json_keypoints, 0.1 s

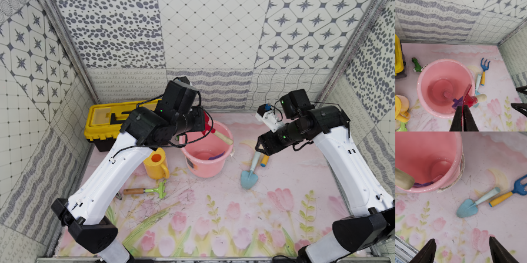R 329 -174 278, 33 31 -89, 53 -84 -10, 67. L 354 57 385, 70 -35 -62, -18 -93 32, 4. Camera -108 56 889, 63 0 -78, 0 -100 0
{"right": {"points": [289.7, -210.7, 385.7, 306.2, -137.2, 282.7, 352.1, -210.9, 274.3]}, "left": {"points": [270.4, 99.5, 460.2, 351.8, 45.9, 389.1, 356.1, 68.1, 381.4]}}

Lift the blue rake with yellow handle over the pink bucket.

{"right": {"points": [339.6, -243.0, 336.9, 363.6, -179.5, 228.5, 380.1, -265.7, 217.7]}, "left": {"points": [250.2, 86.3, 457.8, 352.2, 77.5, 394.3, 350.3, 97.2, 391.7]}}
